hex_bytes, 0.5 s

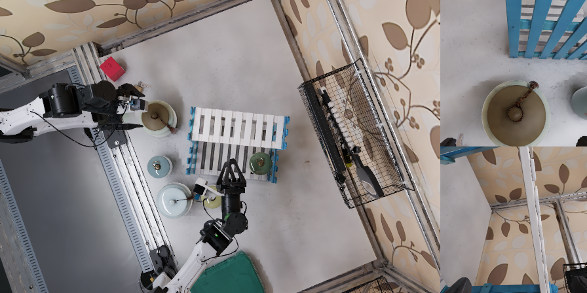R 31 1039 -2, -2 10 99, 20 -98 10, 77. L -253 1068 168, 66 75 -4, -6 0 -100, 90. Camera 1296, 0 100 5, 100 0 0

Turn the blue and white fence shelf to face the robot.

7F7859A4978B7B171A26D800800800800800800000
